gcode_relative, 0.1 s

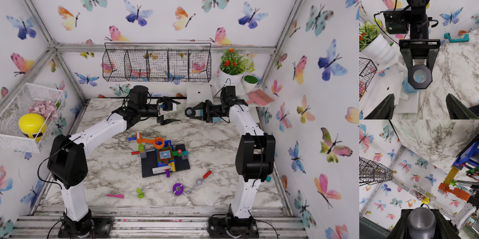R 436 -142 246, 20 91 -36, -84 -3 -53, 36. L 404 -68 291, 21 -94 -27, -84 -3 -54, 73. Camera -125 -75 881, 63 -1 -77, 0 -100 1

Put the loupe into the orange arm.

T1 G91 G1 X0.0 Y0.0 Z0.0 A0.0 B0.0 C0.0 S0.0
T2 G91 G1 X1.3 Y-4.0 Z-0.6 A-0.1 B0.1 C0.1 S73.2
